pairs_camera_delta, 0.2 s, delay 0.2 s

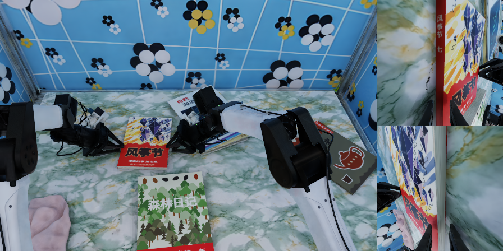R -50 66 892, -75 42 51, 66 54 52, 22. L -217 65 891, 73 30 62, 67 -50 -55, 22. Camera 716, 0 -68 -73

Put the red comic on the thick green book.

R: position x=-24 y=+5 z=-7 rotation rx=+0.2 ry=-2.6 rz=-0.2 grip=-1 | L: position x=+25 y=+1 z=-2 rotation rx=-0.2 ry=+3.1 rz=-0.7 grip=+1
